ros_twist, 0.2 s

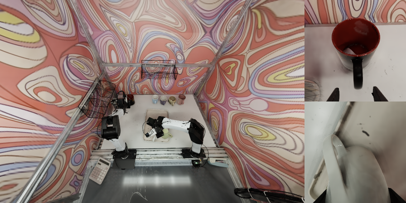R 164 16 78, 1 3 -100, 90 43 2, 73. L 486 346 134, 81 1 -58, 1 -100 1, 46. Camera -121 71 903, 63 -1 -77, -1 -100 1

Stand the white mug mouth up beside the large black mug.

right_twist: {linear: {x: 0.001, y: 0.005, z: 0.060}, angular: {x: 0.01, y: 0.00, z: -0.01}}
right_gripper: {position: 0.032}
left_twist: {linear: {x: -0.043, y: -0.053, z: 0.055}, angular: {x: -0.25, y: 0.08, z: -0.03}}
left_gripper: {position: 0.046}
